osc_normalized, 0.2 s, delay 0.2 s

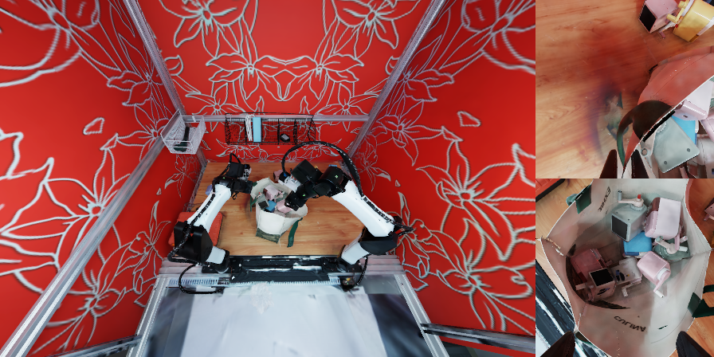R 212 -32 306, 28 36 -89, 79 -61 0, 77. L 354 180 198, 51 -29 -81, -32 -94 13, 10. Camera -149 80 879, 64 -1 -77, -1 -100 1

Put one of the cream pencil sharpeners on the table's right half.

[-0.015, 0.051, -0.197, -0.050, 0.154, 0.132, -0.84, 0.000, 0.000, 0.000, 0.000, 0.000, 0.000, 1.00]
